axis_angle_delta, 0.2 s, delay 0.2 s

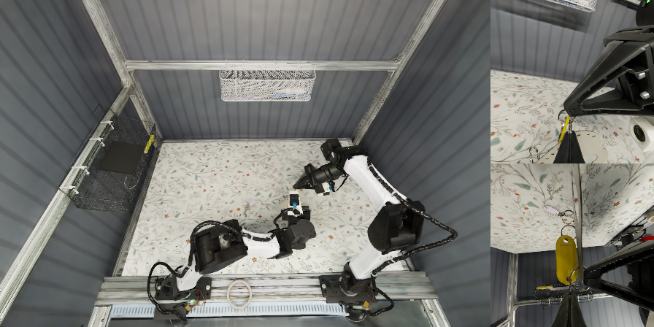R 310 -127 209, -5 75 -66, -100 1 9, 2. L 282 -120 185, 99 -13 -3, -12 -97 22, 2. Camera -104 78 900, 61 -1 -79, -2 -100 0

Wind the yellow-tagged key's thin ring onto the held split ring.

right position: 0.9 -2.0 -0.9; rotation: -0.85 -0.26 -0.46 5.5; gripper: 0.0
left position: 1.3 2.9 -0.5; rotation: 0.66 -0.05 0.75 16.3; gripper: 0.0
